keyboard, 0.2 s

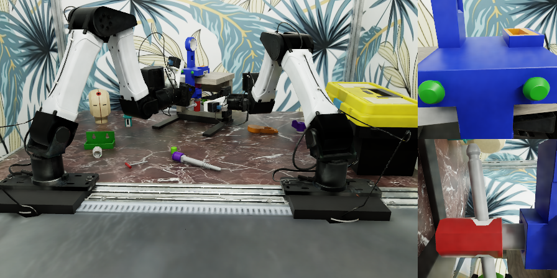R -13 259 1172, -91 6 40, -4 -100 5, 18. L -64 204 1105, 52 -5 85, 86 1 -52, 26. Camera 354, 0 32 95, 100 0 0

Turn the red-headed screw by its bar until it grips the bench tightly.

R> a1 r2 s1 i1 q1 x2 L> x26
